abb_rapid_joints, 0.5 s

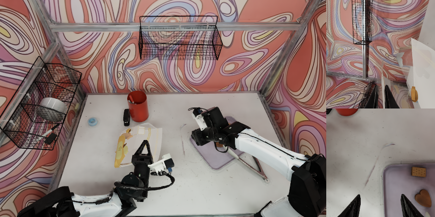R joints 32 90 66 -31 2 4, 347 -89 150, 50 29 -82, 46 -88 -3, 59. L joints -58 69 10 72 -53 97, 257 139 235, 99 -9 13, 12 -7 -99, 11. Camera -109 71 890, 64 0 -77, -1 -100 -1
T_ROB_R: MoveAbsJ [32.4,90.0,65.9,-30.6,1.7,4.4], vmax, fine, tool0;
T_ROB_R: g_MoveTo 59.0;
T_ROB_L: MoveAbsJ [-58.2,68.7,9.8,72.0,-52.5,96.8], vmax, fine, tool0;
T_ROB_L: g_MoveTo 11.0;

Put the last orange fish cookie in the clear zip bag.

T_ROB_R: MoveAbsJ [27.9,91.1,62.7,-28.3,15.3,23.1], vmax, fine, tool0;
T_ROB_R: g_MoveTo 59.7;
T_ROB_L: g_MoveTo 0.0;
